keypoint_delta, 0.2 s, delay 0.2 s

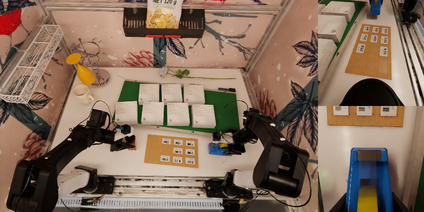R 324 820 297, -32 95 -4, 6 6 100, 57. L -112 768 304, 85 53 3, 5 -2 -100, 43. Camera 886, 1 84 54, 100 -1 0

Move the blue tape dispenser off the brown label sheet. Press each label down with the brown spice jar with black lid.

R501520500491500547483492468 L500500500498501543502499457
